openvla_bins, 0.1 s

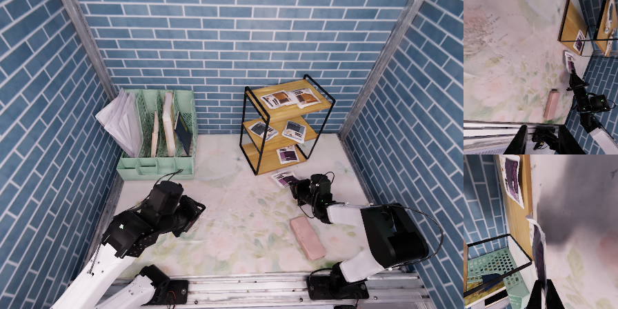R 258 132 977, -33 -24 91, 17 94 31, 4. L -99 172 691, 47 6 88, 59 -77 -26, 29. Camera 898, 2 -64 -77

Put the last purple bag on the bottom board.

128 123 123 135 126 130 0 134 122 147 142 134 143 86
